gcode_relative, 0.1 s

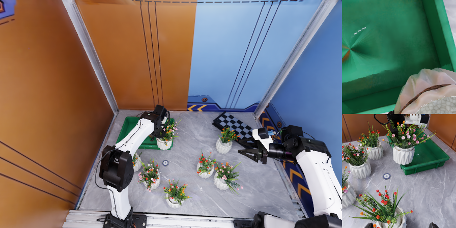R 262 -214 304, 32 88 -35, 94 -34 -1, 50. L 419 179 152, 33 0 -95, -31 -94 -10, 11. Camera -65 74 852, 68 4 -73, 4 -100 -1

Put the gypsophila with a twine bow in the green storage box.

T1 G91 G1 X0.0 Y0.0 Z0.0 A0.0 B0.0 C0.0 S48.8
T2 G91 G1 X8.8 Y11.1 Z-2.5 A0.1 B0.1 C0.5 S0.0
